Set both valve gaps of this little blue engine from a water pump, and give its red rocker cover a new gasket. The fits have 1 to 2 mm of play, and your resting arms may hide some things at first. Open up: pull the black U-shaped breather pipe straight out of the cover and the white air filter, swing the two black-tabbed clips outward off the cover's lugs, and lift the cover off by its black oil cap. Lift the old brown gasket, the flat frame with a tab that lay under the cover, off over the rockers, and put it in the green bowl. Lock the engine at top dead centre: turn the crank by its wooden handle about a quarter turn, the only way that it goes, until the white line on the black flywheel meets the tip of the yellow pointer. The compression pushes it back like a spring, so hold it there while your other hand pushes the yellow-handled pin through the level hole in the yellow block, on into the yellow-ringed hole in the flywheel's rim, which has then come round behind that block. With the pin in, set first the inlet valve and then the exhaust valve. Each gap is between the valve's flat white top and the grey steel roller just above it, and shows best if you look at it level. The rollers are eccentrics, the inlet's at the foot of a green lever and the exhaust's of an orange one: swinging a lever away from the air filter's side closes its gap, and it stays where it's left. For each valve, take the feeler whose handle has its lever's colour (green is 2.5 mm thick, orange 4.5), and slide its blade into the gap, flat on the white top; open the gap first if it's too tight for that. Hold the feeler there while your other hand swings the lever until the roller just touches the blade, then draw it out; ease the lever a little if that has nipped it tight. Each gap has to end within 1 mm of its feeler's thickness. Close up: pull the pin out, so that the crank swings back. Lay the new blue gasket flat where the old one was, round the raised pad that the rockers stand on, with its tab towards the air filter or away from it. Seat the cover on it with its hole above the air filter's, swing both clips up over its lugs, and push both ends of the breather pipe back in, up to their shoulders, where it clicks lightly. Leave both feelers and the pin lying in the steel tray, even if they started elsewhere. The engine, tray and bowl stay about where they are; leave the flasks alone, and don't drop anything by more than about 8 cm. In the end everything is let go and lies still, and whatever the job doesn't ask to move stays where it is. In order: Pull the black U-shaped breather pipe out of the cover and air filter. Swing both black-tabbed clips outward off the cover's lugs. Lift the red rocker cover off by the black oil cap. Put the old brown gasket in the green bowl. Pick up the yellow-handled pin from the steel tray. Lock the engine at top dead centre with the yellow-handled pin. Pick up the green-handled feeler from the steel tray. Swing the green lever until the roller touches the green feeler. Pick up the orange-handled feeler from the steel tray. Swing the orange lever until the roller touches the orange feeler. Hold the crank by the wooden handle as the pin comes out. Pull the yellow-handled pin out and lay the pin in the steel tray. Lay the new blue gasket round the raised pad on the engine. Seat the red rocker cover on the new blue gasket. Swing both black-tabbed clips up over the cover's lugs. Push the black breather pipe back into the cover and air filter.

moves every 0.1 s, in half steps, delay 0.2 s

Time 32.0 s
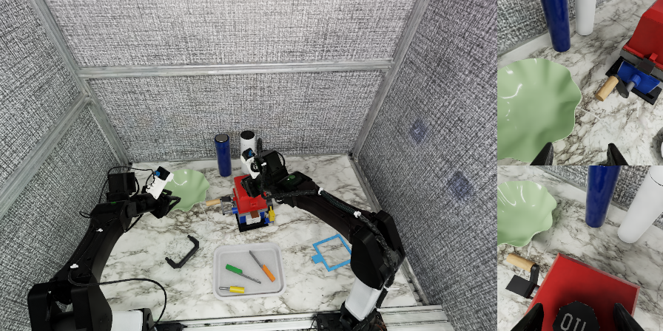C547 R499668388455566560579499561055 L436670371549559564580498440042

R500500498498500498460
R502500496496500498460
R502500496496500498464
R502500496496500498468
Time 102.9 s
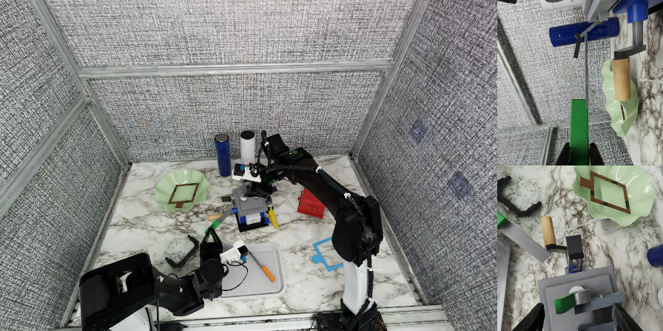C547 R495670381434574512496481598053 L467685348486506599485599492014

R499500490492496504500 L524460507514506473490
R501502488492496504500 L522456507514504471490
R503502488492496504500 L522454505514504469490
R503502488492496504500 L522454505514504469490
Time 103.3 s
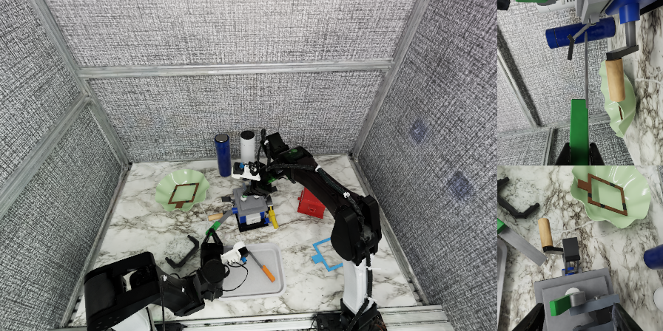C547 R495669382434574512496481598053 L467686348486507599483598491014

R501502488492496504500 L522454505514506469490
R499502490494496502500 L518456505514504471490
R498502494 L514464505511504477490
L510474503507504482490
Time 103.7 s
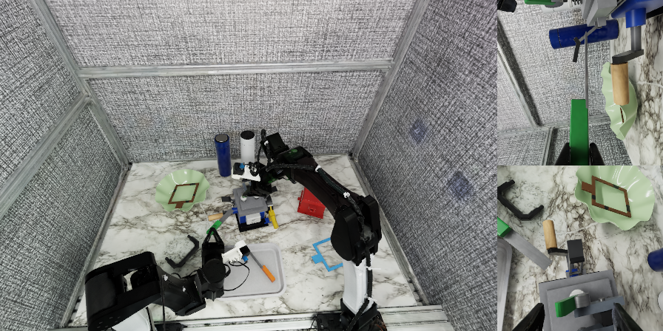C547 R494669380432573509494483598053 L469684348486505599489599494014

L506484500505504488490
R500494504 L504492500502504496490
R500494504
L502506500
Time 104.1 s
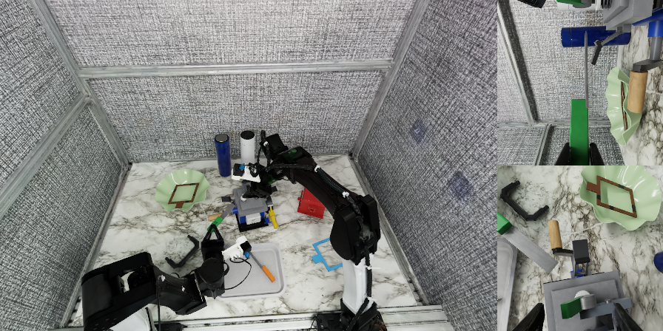C547 R494670379432573507493485599053 L470680349487502599498600498014

L500506500
L500506500
L498506500
L498506500
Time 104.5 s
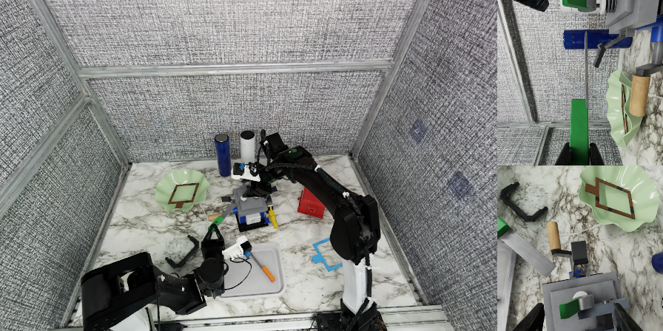C547 R494669379432573507493484599053 L470680349488502599498600498014

L498506500
L498506500
L498506500
L498506500
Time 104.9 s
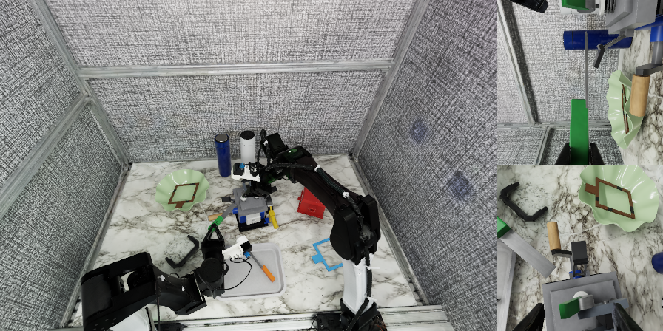C547 R494669379432573507493484599053 L470680349488502599497600498014

L498506500
L498506500
L498506500
L498504500
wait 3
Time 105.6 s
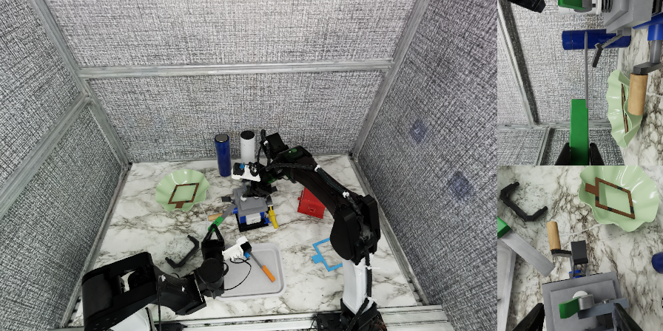C547 R494669380432573507493484599053 L470680349489502599496600497014

L504496502502502496490
L508492504502504492490
R498506506508500506500 L511498511505504490490
R495512510513500513500 L517502517507504488490
R498524508511500511500 L519508523507502488490
R500512502509500511500 L519504527507500490490
R496482502511500511500 L515490523507500488490
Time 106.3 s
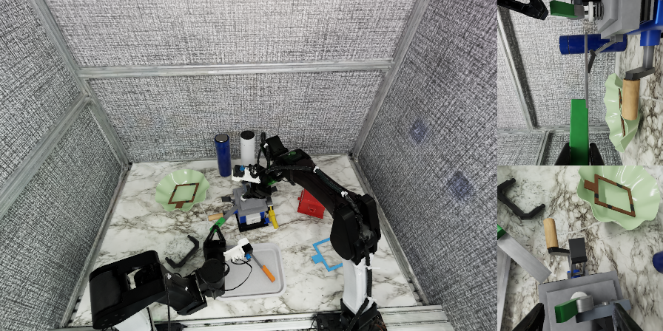C547 R495676380432573507494485599053 L472684350491503600494600496014

R496478498508498508500 L513484519507500488490
R498480492506498508500 L509484517505500490490
R499488488502498506500 L509488517504498492490
R501492486500498504500 L509490517502498494490
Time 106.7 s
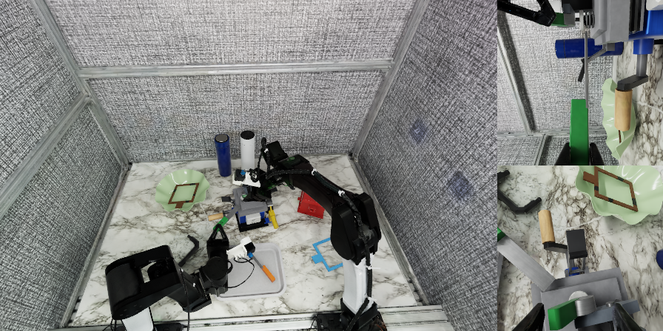C547 R494678381432572509494483598053 L474685352492503600496600497014

R501492486 L507492514
R501490488 L507488516504496492490
R501490488 L505486516505492490490
R501488488 L505486514505494490490
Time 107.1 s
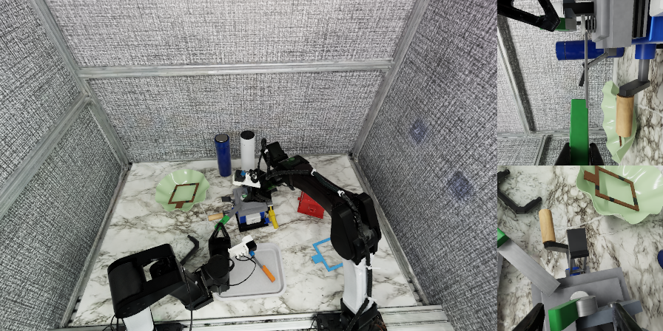C547 R495679381432573508494483598053 L475685353491502600496600497014

R501488488 L499484512505494490490
R501488488 L498488508504494492490
R499484490 L496488508504494492490
R498478496 L498488508504496492490
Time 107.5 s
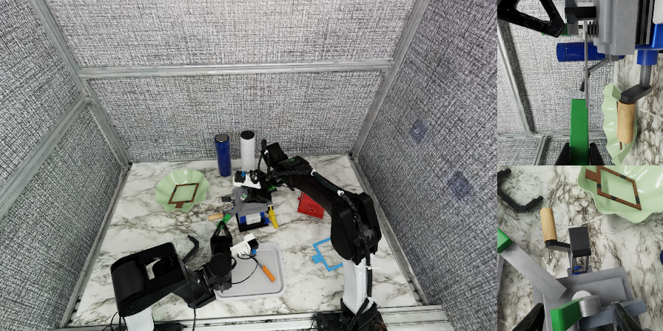C547 R495680380432573507494484599053 L476685354491502600497600498014

R498482498 L498486508504496492490
R498492498 L498486506504496492490
L498490504502496494490
R500506500 L496496502
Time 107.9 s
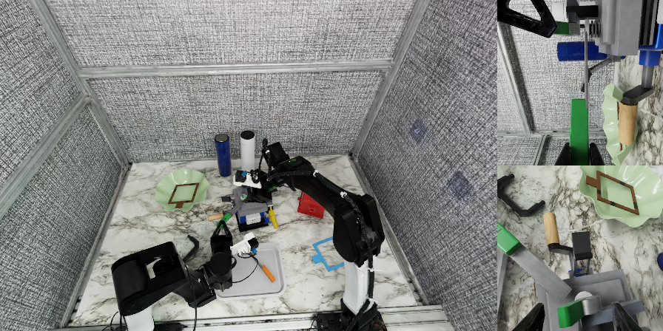C547 R495677380430571509494482598053 L476684355490501600498600499014

R500506500
R500506500
R500504500
R500504500
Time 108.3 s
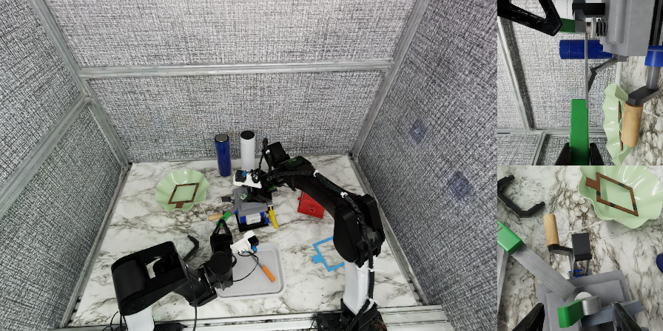C547 R495677380430571509494482598053 L476684355489501599500600499014

R500504500
R500504500
R500504500
R500504500
R500504500
R500504500
R502504500
R502504500
R500504500
hold
R500504500
R502504500
R502504500 L502496502504500498490
L504492506506500496490
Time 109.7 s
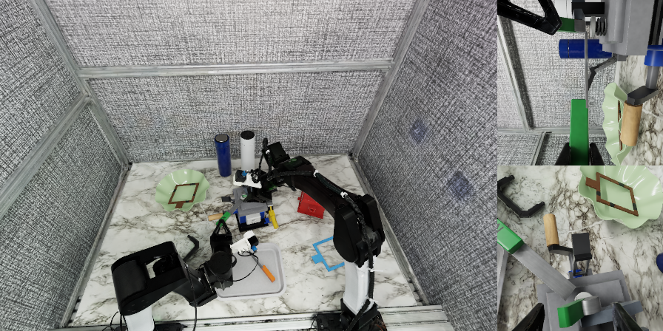C547 R495677380430571509494482598053 L476684355489501599500600499014

L505494512506500496490
L509502515
L509502513
L513506511502502502490
L513508511500502504490
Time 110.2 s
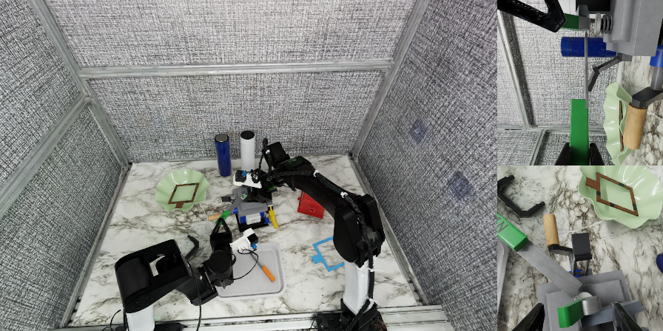C547 R495677380430571509494482598053 L475684357487499599502600501014

L513508511
L515508511
L517508513500502502490
L519510515
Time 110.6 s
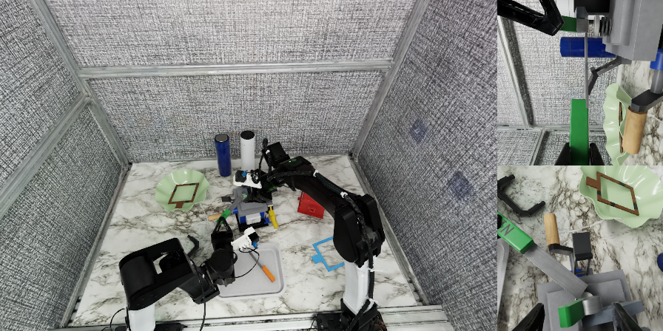C547 R495677380430571508494482598053 L476684358486499599501600501014

L519508517
L517506515
L519506515
L517506511
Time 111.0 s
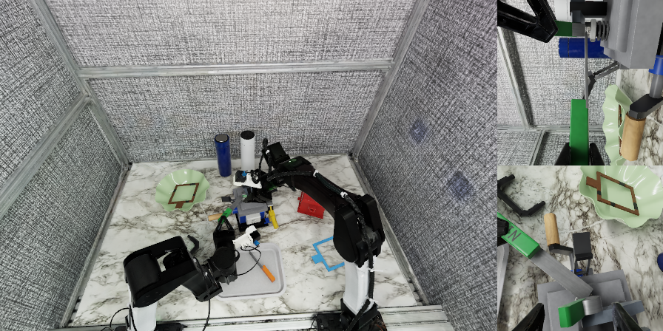C547 R495677380430571508494482598053 L477685360485499599501600501014

L516506509
L514506505
L512506505500504504490
L512506505
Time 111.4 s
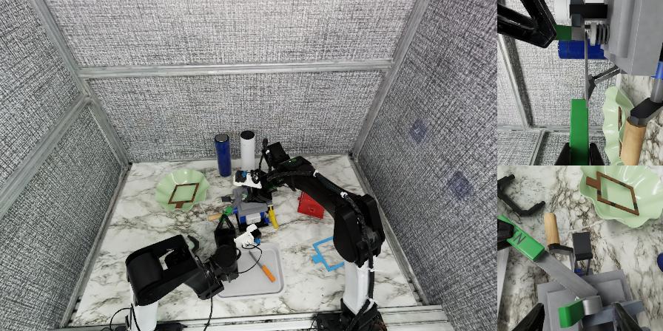C547 R495677380430571508494482598053 L477685361485499599501600501014

L512506505
L510506503
L506502502
hold
hold
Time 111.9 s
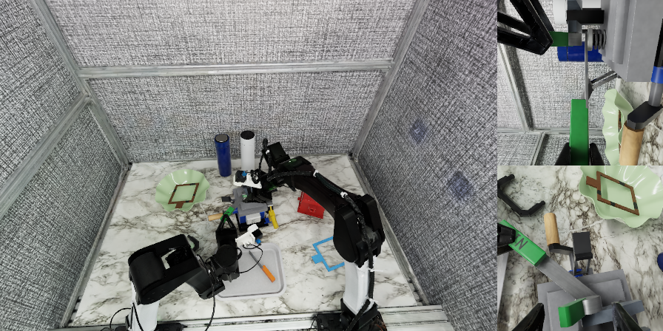C547 R495677380430571508494482598053 L479685362486499599500600501014

hold
hold
hold
R500500506498500498500
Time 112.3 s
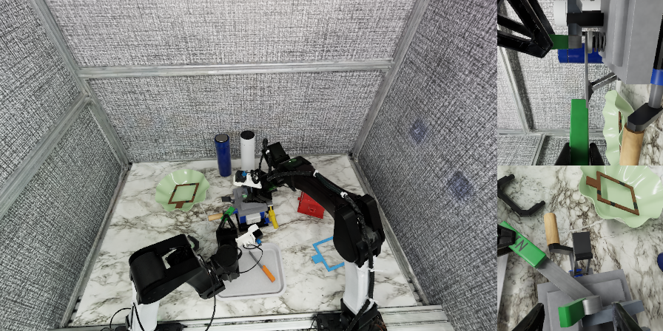C547 R495677380430571508494482598053 L479685362487499599500600501014

R497498512496500498500
R497498516
R495490520498500500500
R497478518
R497468520
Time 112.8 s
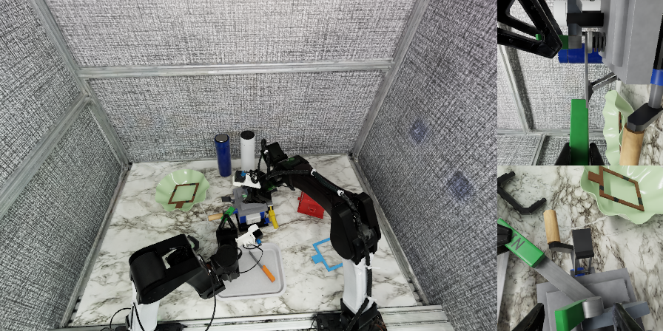C547 R494679380432573506494486599053 L479685362487499599500600501014

R495466524
R495466526
R495474526
R492474530508500504500
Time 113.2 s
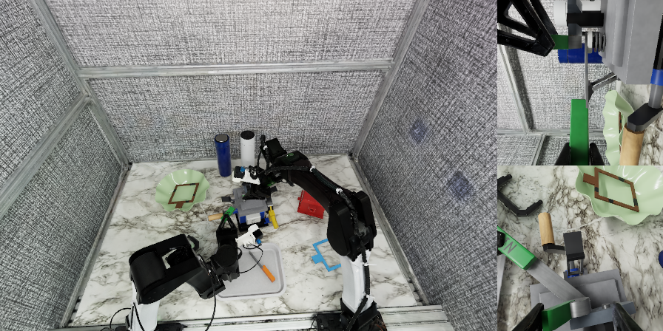C547 R494677383432573505494488599054 L479685362487499599500600501014

R492474534512500507500
R490472537514500507500
R490472541516500509500
R490472541518500509500
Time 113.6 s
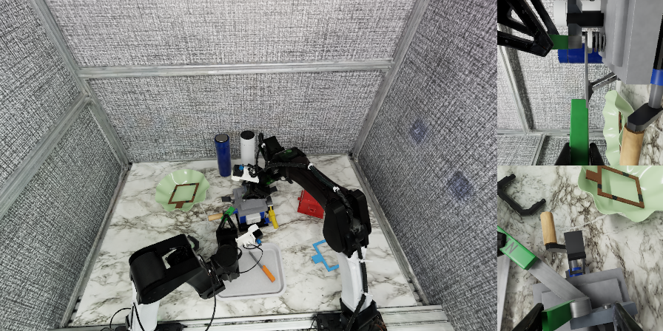C547 R494677383434575502494492599054 L479685362487499599500600501014

R490472541520500509500
R490472541520500509500
R490474541520500509500
R490474541522500509500
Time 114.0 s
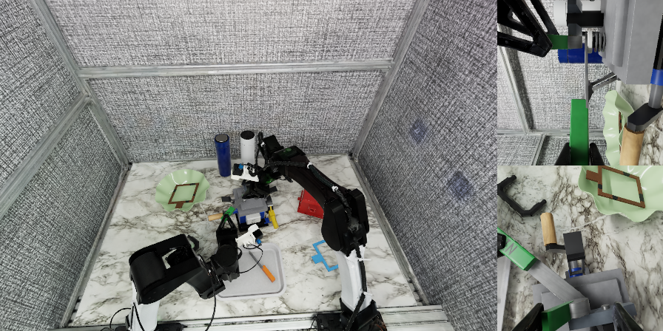C547 R494677383434575501494493600054 L479685362487499599500600501014

R490476541524500509500
R490476541524500509500
R490478539522500509500
R492480538520500509500
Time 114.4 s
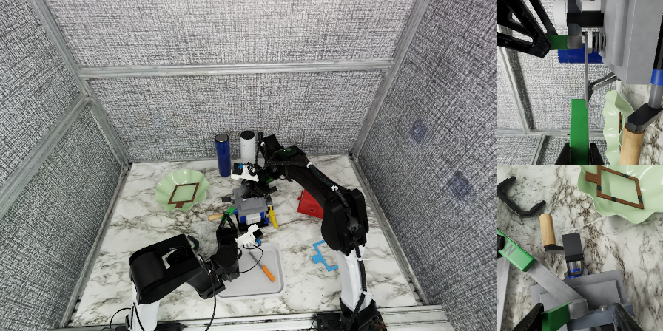C547 R493677384433574502494492599054 L479685362487499599500600501014

R494480536518500507500
R494484532516500505500
R497488522512500503500
R501492512506500502500
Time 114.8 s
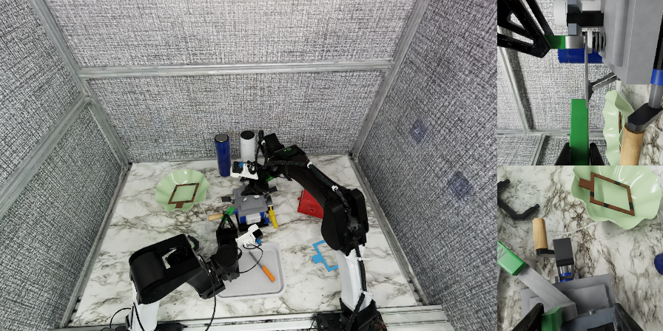C547 R492675387431572506493486599054 L479685362487499599500600501014

R502494508
R502494508
R502494506
R502494506
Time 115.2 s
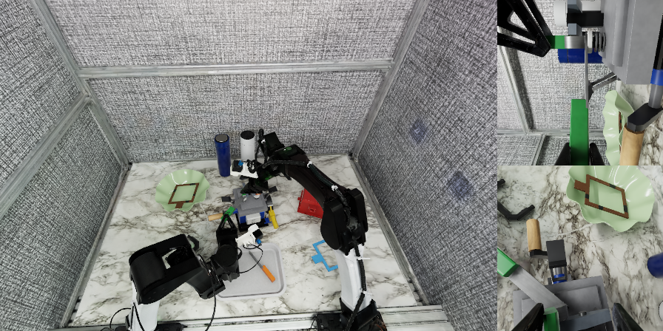C547 R492675388430571506493485599054 L479685362487499599500600501014

R501494510
R501494514502502500500
R501494514
R501494516
R501494516
R501494514
R501492514506504500500
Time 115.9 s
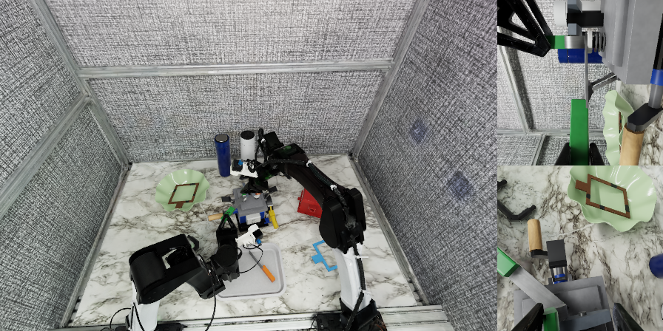C547 R492675388431572505492486599054 L479685362487499599500600501014

R501492514506504500500
R501492514506504500500
R499492514
R499492514
R499492514
R499492514
R499492514
R501492514
R501492514
R499492514
R499492514
R498498502
R496502492
R497506482504504500500
R495510474
R496512472
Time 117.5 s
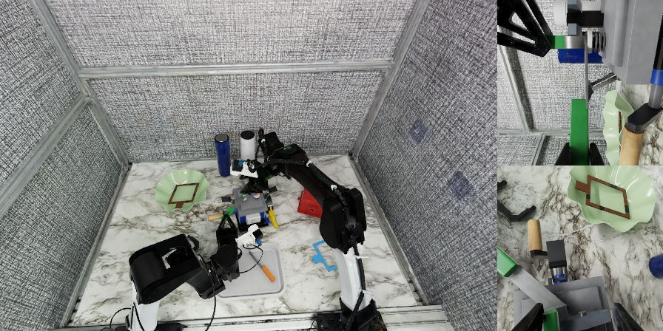C547 R492675388430571506493484599054 L479685362487499599500600501014

R498512466498502496481
R498512460496502494481
R500512462496502494489
R500508470498502494500
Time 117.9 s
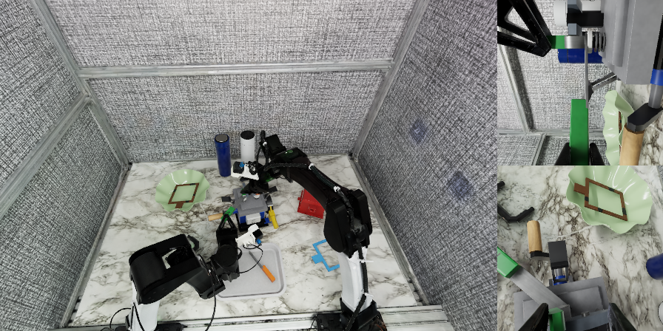C547 R492675386429570507494483598037 L479685362487499599500600501014

R500508466496502494500
R500510462494502494500
R500510460494502494500
R502510460492502494500
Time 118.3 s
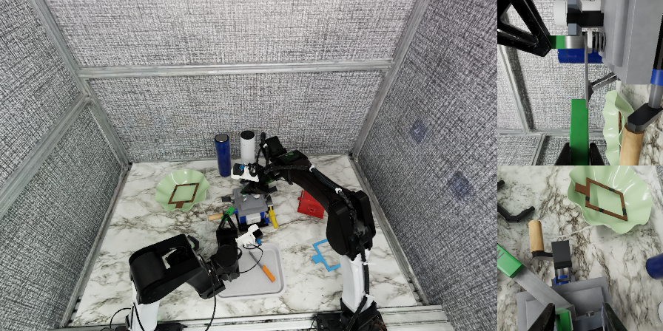C547 R492675385429569510494480598036 L479685362487499599500600501014

R502510460490500493500
R502510460488500493500
R502510460488500493500
R502510460488498493500
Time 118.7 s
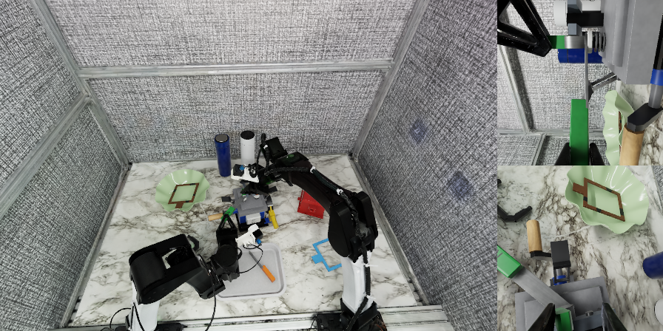C547 R492675385429569512495479598036 L479685362487499599500600501014

R502510460488498493500
R504510464488500493500
R502506466488498495500
R498500468488496499500
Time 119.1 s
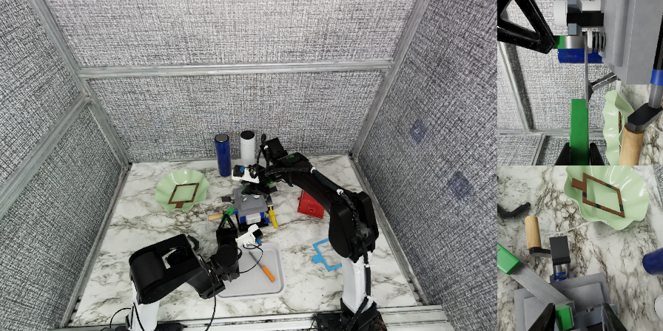C547 R493677385431571513496479598036 L479685362487499599500600501014

R497496476490496499500
R499498484492498502500
R499498490
R496494494
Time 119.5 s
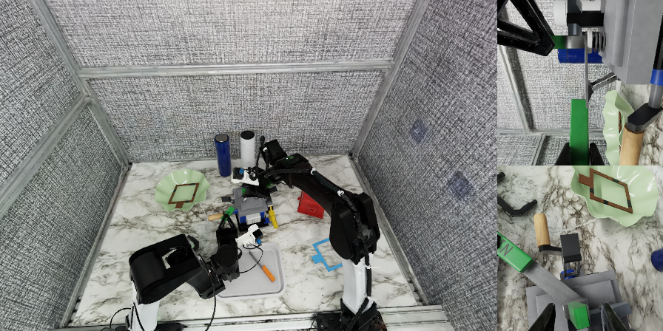C547 R494677382432573510496483598036 L479685362487499599500600501014

R496496496
R496496498
hold
hold
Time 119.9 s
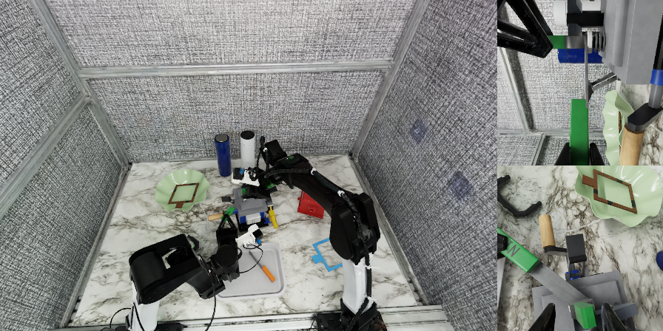C547 R493677381431572508495484599036 L479685362487499599500600501014

hold
R500500500502500500481
R500500500502500500481
R500502498502500500490
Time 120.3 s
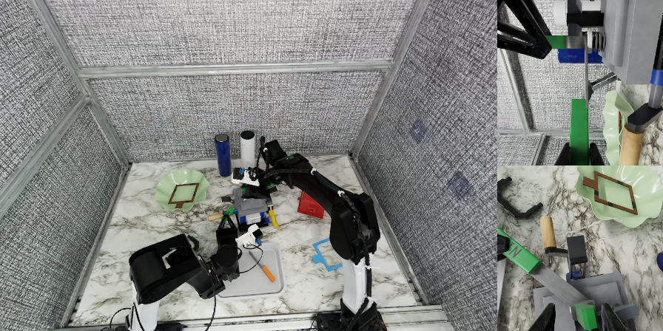C547 R493676381431572508495484599027 L479685362487499599500600501014

R500506494
R500504494
R500504494
R500504494
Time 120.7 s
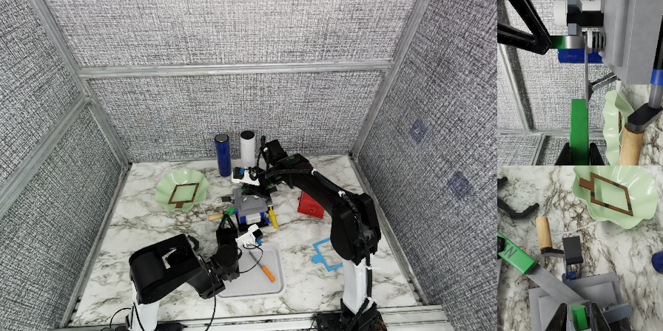C547 R493676382431571510496482598018 L479685362487499599500600501014

R500504494
R502504494496498498508
R502504494496498498508
R502504496498500498524
R500502500500500500519
R500500506502500500510 L498500498
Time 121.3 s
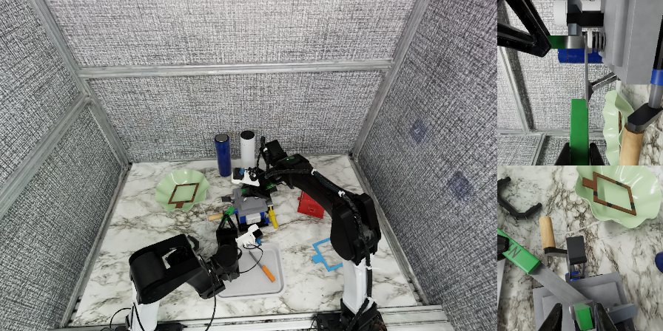C547 R494677380431572508495485599034 L479685362487499599500600501014

R501498512 L496500496
R501498512 L493500490
R501496512 L491500485498502500490
R501496512 L487500481
R499496512 L483498477
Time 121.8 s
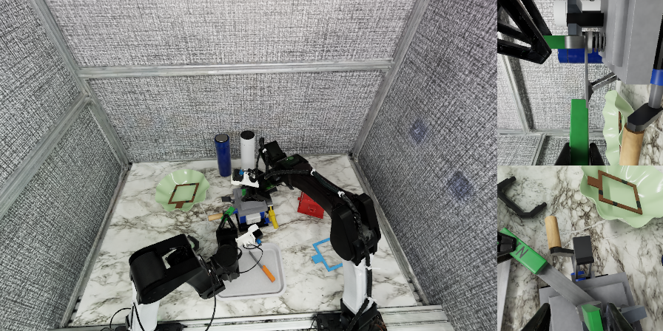C547 R493677379431572507494486599044 L479685362487499599500600501014

R499498510 L485498475
R498496508 L485498475
R498498508 L485498475500502502490
R498498506 L485498475
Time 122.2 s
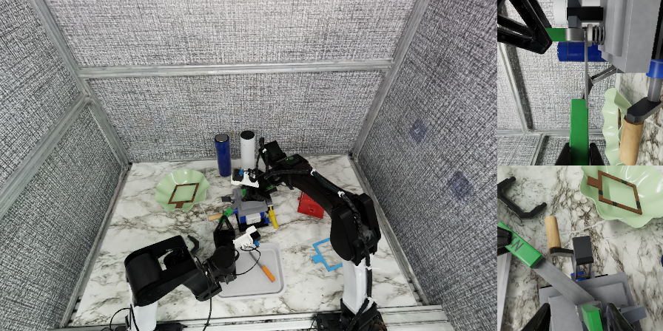C547 R493677380431572507494485599044 L477685360488500599500600500014

R498500506 L487498479
R500502502 L491496483
R500504502 L495496488
R502506502 L495496488
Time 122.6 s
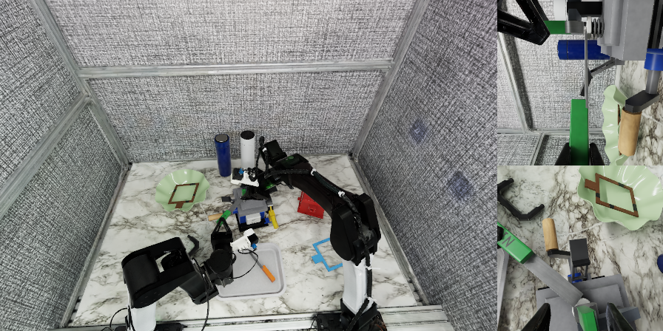C547 R493676380431572508495484598044 L476686358489500599500600500014

R502506500 L497496488
R500506500 L497496488
R500506500 L496494492
R500506500 L498482496504498492490
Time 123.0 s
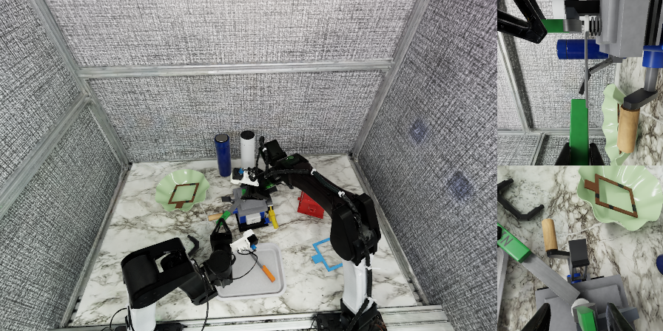C547 R493676380431572508494483598044 L475687357489501599495600498014

R502506500 L498478500505498488490
R502506500 L500480500505498488490
R502506500 L502488500504500492490
R500506500 L502496500502500494490
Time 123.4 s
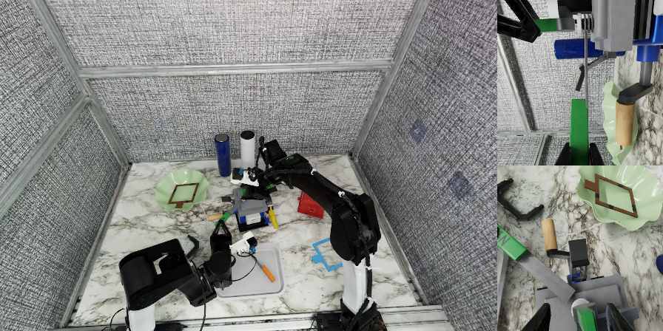C547 R493676380431572508494483598044 L475686356489501599496600499014

R500504500 L502498502
R500504500
hold
hold
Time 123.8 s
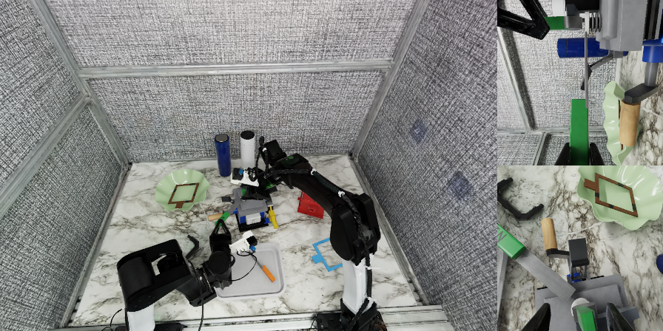C547 R493676380431572508495484598044 L475685356488500599498600500014

hold
hold
hold
L504502500
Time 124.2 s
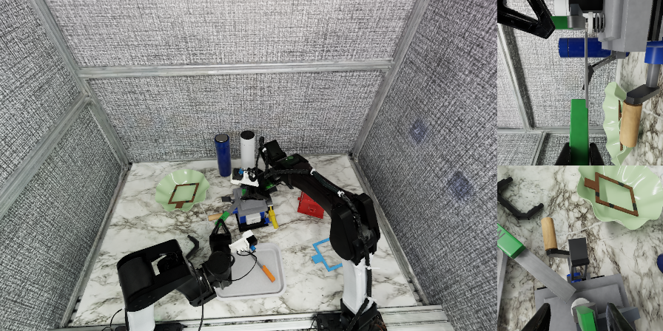C547 R493676381431572508495484599044 L475685356488500599499600500014

hold
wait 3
R508496498496500498500 L491502489496498508490
R514492499492500494500 L479500477493496516490
R508462498492500498500 L484498465489506511490
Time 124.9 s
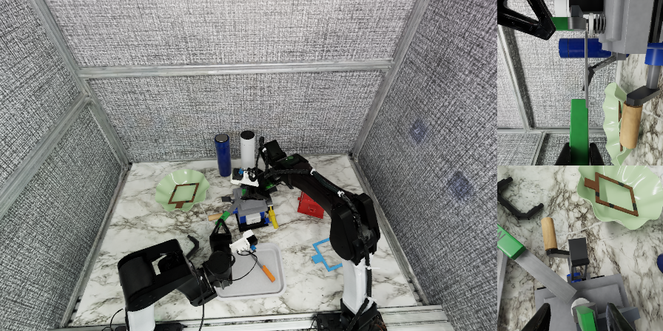C547 R493676380431572508494484599044 L475685356489500599499600500014

R502438496492500504500 L488494457486516503490
R502448492494500504500 L494496468488514499490
R520458499495508510500 L497514478482518491490
R538470508497518514500 L501534484475522487490
